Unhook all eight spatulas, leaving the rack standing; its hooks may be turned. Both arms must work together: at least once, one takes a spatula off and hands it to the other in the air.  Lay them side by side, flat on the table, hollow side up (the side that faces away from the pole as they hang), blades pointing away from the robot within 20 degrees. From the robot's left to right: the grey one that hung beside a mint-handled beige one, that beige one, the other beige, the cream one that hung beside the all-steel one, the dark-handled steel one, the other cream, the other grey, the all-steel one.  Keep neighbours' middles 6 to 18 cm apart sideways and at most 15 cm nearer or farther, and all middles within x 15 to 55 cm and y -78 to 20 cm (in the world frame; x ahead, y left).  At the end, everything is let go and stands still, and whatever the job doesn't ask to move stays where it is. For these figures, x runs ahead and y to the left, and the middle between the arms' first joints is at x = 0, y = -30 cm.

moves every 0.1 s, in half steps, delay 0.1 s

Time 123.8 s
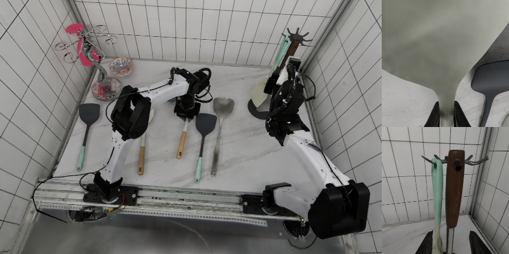C559 R587634392529498596596497471040 L502704383499600496598501481015

L489506493496500504490
L494504496
hold
hold
R509500513 L500518502
R518500527 L500536506
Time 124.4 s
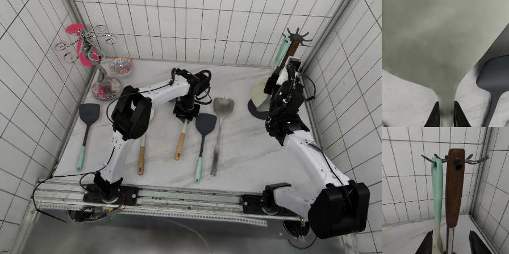C559 R587634393530499596595497470040 L501705382496600495598503480015

R527496540500502502500 L503548508500498500490
R527486544 L507552512
R519476545508498503500 L509548511
R513474543510496501500 L507540510
R506474536510496501500 L507524510
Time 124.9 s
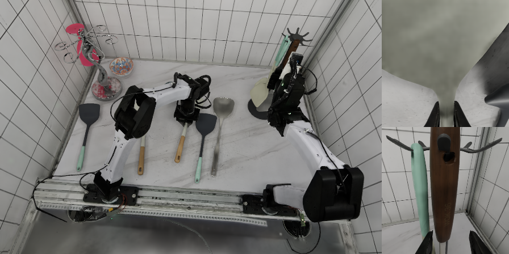C559 R593637401533503594594496467040 L501713382495600493598503480015

R504474528510496501500 L505514508
R501472516510486501500 L504510506502498498523
R501472508510474501500 L502508504502498498523
R498474504508462501487 L500508504502498498519
R492474501508452501487 L500508502
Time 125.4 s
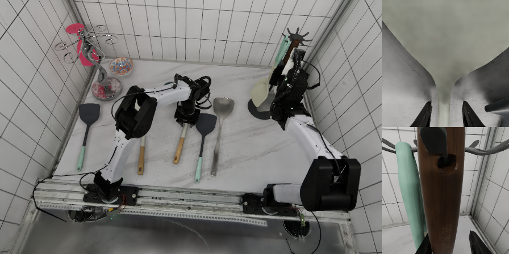C559 R595637405525503597597497476034 L501714383496600494598503480036

R490474497508446499493 L500500502
R484474495508442499500 L500492502
R476474494508438499500 L500482502
R472474494508438499500 L500474502
R474474498506436500500 L500462502
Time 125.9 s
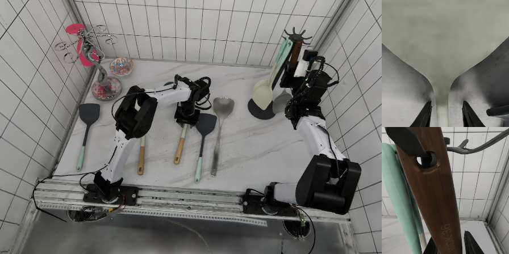C559 R598637406496503600600500504028 L501715383496600494598503480036

R476476500506436500500 L502450504
R480476499508438497500 L500434500507492489500
R480478495508438497500 L498424496511486483500
R480480493508438497500 L493412486518476473500
R481480491508436497500 L499400488526470462500
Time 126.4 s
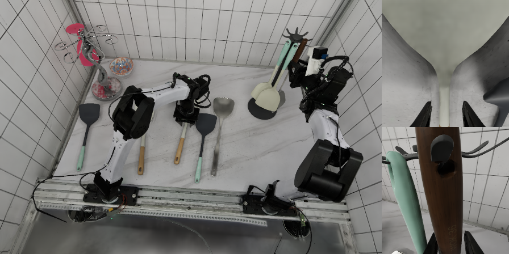C559 R599636408464503593593502536028 L500708381498600497599501484036

R481480491508440497500 L507402491529466456508
R483484489506444498500 L516410497531464454508
R483486487506460498500 L520436507524472462505
R485488487506474496500 L521460511514482475500
R485490487504486498472 L521474515509490483500
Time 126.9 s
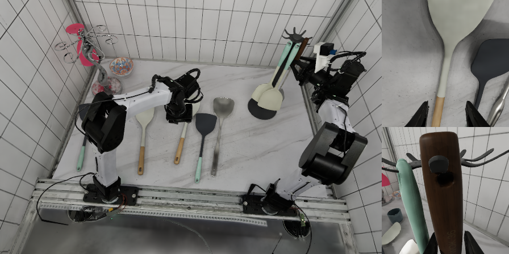C559 R598635408440501580580502560028 L498696378515598512599485499044

R491492493504492498472 L517482509505494488500
R496494494504494498478 L512482505503496490500
R496492496504496498478 L510484501501498492500
R498492498504496498478 L508484501501498492500
R500490498504514498490 L506486500502500494500
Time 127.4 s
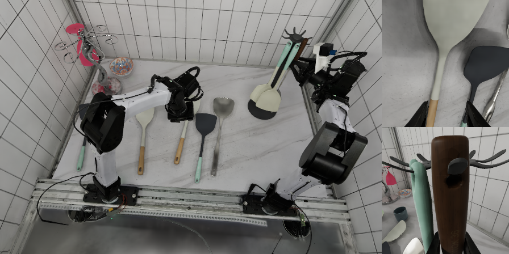C559 R597635408438501578578502562023 L499695379518597513598481502044

R500488498504530498490 L504486502
R506488502513528483490 L500490500
R514488505522522470490 L498496500
R526488502515516457490 L498500500
R530488496505512450490
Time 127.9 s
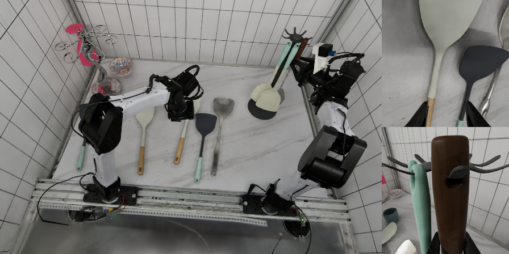C559 R598634408446501584584493554023 L500693379521597514598479501044

R529484480487512451490
R530486464473514456490
R527486452470514464490
R522482446472512470490
R515480449478508473490
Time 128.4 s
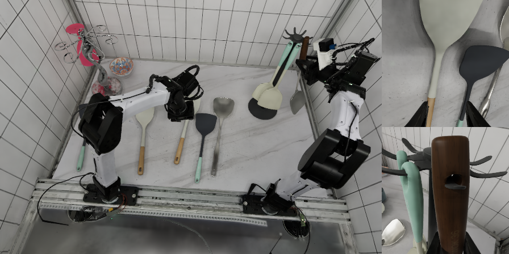C559 R605632405455525585585483550023 L500693379521597514598479501044

R507480453487504481490
R501482462495498486490
R498482466501496490490
R498482468501496492490
R496480468504496494490
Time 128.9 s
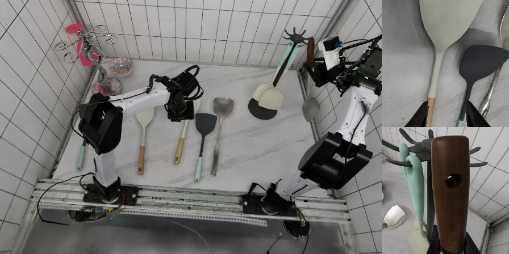C559 R608631401459534584585481549023 L500693379521597514598479501044

R494478468504496496490
R490478471506494496490
R486476475506494496490
R483476479506494496490
R483474483506494496490
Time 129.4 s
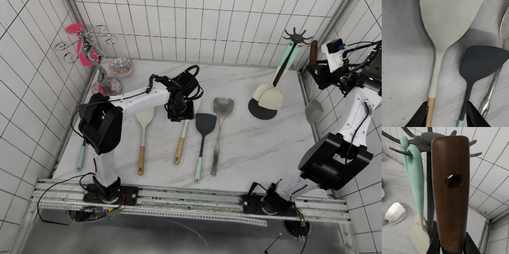C559 R610632398459535584585482549023 L500693379521597514598479502044

R483474483508494495490
R483474483508494493490
R485478485506496496490
R491486491
R496496498
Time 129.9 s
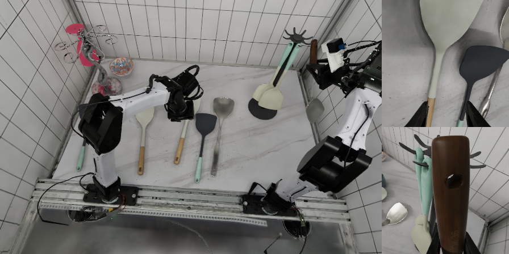C559 R607628396458534584584478550023 L500693379521597514598479502044

R500504502
R502506502
R502506504
R502506504
R502506504
R502506504
R502506502
R502506504
R502506502
R511504481503504514490 L500490496505492492500
R517504461508510530490 L501478490511486483500
R518502447511514541490 L503464486516478477500
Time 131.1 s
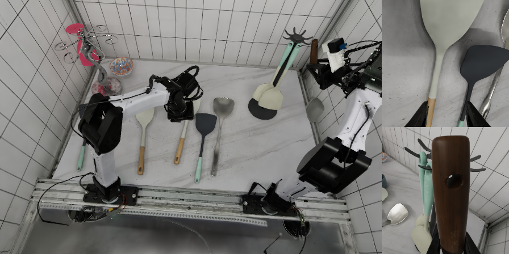C559 R609630394458532585585481549023 L498695377521597514598479503044

R506488443515516547490 L511444491524474468500
R491470456519516547490 L520438497526472464500
R484466465519518547490 L522446497526472466500
R480470475517520549490 L524452498526472466500
R483472483517524549490 L522454499526470466500
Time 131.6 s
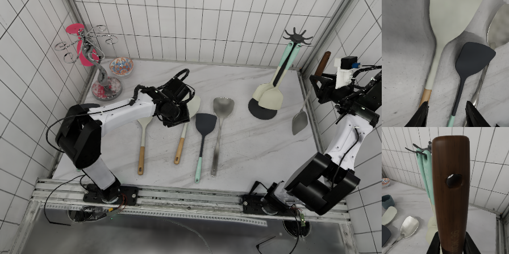C559 R610632384463515592593506536022 L497688373533590529592462513044

R479476491515528549490 L520452501526470464500
R478478497513534549490 L520448503528468464500
R474478504511536549490 L520446507528468464500
R476480508509540549490 L521446509528468464500
R479484513507546550490 L519446511528468462500
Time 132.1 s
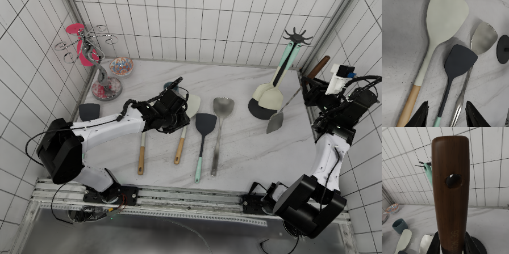C559 R601632383473502596592530525022 L498684369541579545582446520044

R481492517507550550490 L517446511528468462500
R481500517505552552490 L517444513528468462500
R485506517504554554490 L517442515527468460500
R485510517502554554490 L515442517527468460500
R485510513502554556490 L513442517527468460500
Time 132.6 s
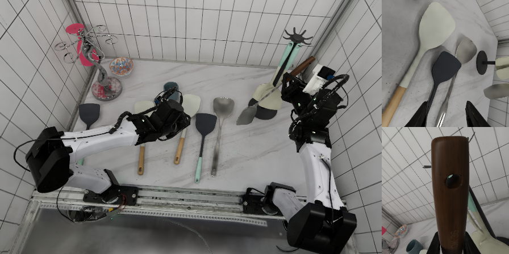C559 R586635386489500599584554509022 L499680368545566561568431524044

R483516511502552556490 L513440517527468460500
R479520509500552558490 L511438519529468458500
R477530510500548556490 L509438519529468458500
R475530510500546556490 L507436520529468456500
R474524508502544556490 L509434519527468456500
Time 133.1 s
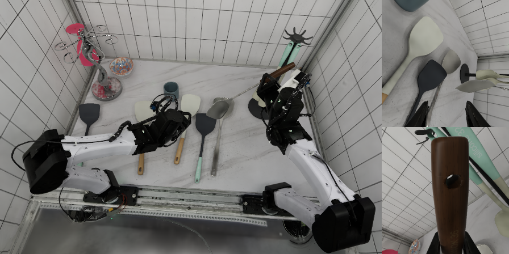C559 R571643389505508600567574491022 L499676369544549575553418523044

R472518506504542556490 L509434521527468456500
R466508506508538556490 L507438522527468456500
R462500507510534557490 L507448522525468458500
R460500505510532557490 L505454522525468460500
R456506505508530556490 L505452522525470458500
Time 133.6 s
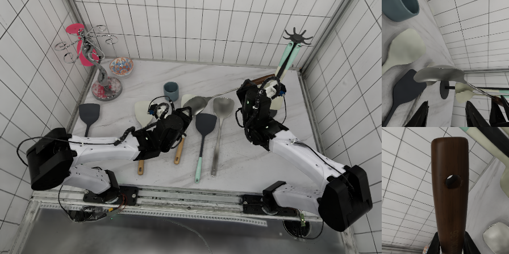C559 R557652390514516598544587479022 L501670372538530588533407517044

R452514505506526554490 L503450520525470458500
R450518505504524554490 L501450520525470456500
R476508502507522542490 L503456512520478465500
R478506501507520538490 L501460512518480467500
R480502501506520536490 L501462510516482469500
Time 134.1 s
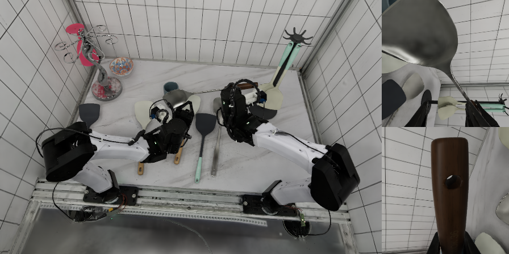C559 R545659390515523596523594474022 L501666375528513595515402509044

R472504504506518534490 L503468510516482471500
R480500503506516528490 L504474504512488477500
R488498503506514526490 L506474500511492481500
R494494502508516524490 L506474498507496485500
R490492503507514522490 L506482496505498492500
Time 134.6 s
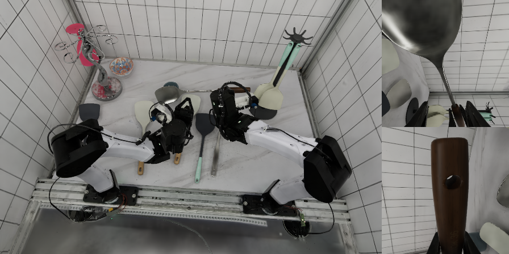C559 R539663391515526595510595472022 L501664377522505598505400504044

R490494503507514520490 L508488495504500494500
R492494503507512518490 L510488495504500494500
R496492502507514518490 L510490497
R494490502507512516490 L506494500
R494490504507512516490 L504492500
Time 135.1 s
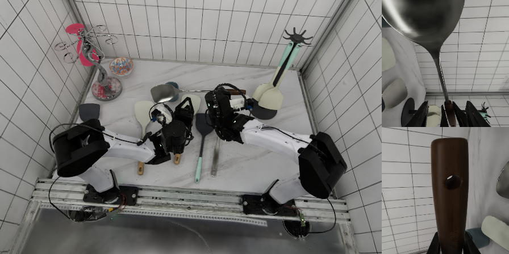C559 R535665391514528595504596471022 L501663376521504598503400503044

R498488504507512514490 L504492500
R504486504507512512490 L504494500
R508484501507512510490
R508482501509512507490
R508482501509512507490
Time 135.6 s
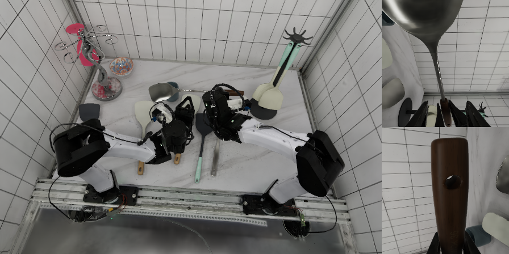C559 R534666391513529595502596471022 L502662376521502598502400502044

R508482501509512507490
R506484502507510508490
R506488502504508506490
R504494502504504504490
hold
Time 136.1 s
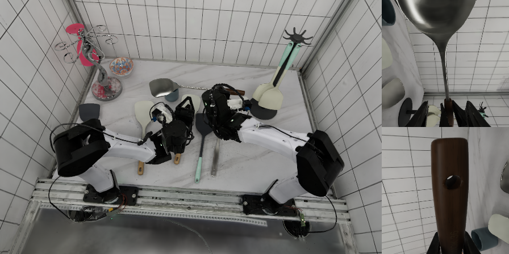C559 R535664391517526595497597474022 L502662376521502598502400502044

hold
R498504500
R498506500
R500506500
R500506498
